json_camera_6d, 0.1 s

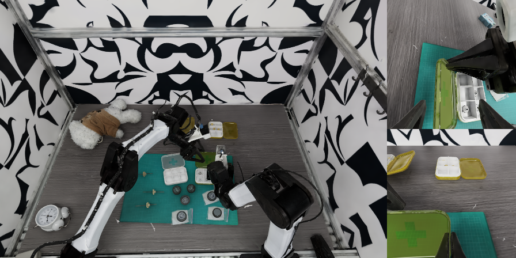R 106 138 969, 3 -41 91, 100 3 -2, 1. L 34 108 958, 75 59 31, -4 50 -86, 65. Camera 892, 2 -62 -79
{"right": {"position": [0.106, 0.138, 0.969], "rotation": [0.016, -0.913, -0.407, 0.999, 0.027, -0.023], "gripper": 0.001}, "left": {"position": [0.034, 0.108, 0.958], "rotation": [0.666, -0.632, -0.397, -0.038, 0.502, -0.864], "gripper": 0.065}}

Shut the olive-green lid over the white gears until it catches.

{"right": {"position": [0.105, 0.132, 0.966], "rotation": [0.036, -0.903, -0.429, 0.999, 0.046, -0.012], "gripper": 0.000}, "left": {"position": [0.034, 0.113, 0.967], "rotation": [0.668, -0.636, -0.386, -0.032, 0.494, -0.869], "gripper": 0.065}}
